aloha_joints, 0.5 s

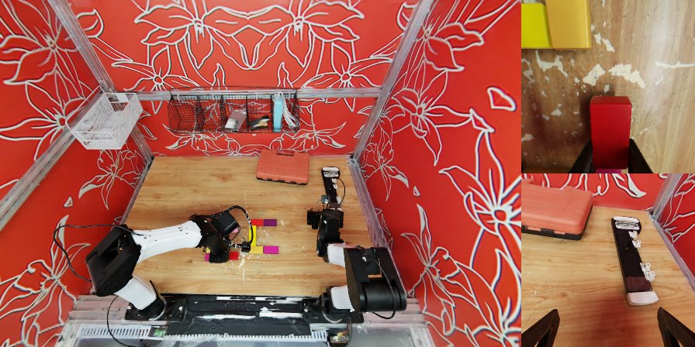R joints 3 81 17 37 12 -4, 353 -324 86, 88 -16 -44, -11 -98 15, 93. L joints -49 93 52 -42 5 42, 180 77 37, 1 -16 -99, -100 0 -1, 28. Camera -121 -82 899, 64 3 -77, 1 -100 -2
[-0.851, 1.627, 0.912, -0.727, 0.091, 0.734, 0.31, 0.049, 1.420, 0.290, 0.646, 0.209, -0.061, 1.00]

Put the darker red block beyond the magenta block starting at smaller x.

[-0.822, 1.648, 0.861, -0.670, 0.094, 0.755, 0.16, 0.049, 1.420, 0.290, 0.646, 0.209, -0.061, 1.00]
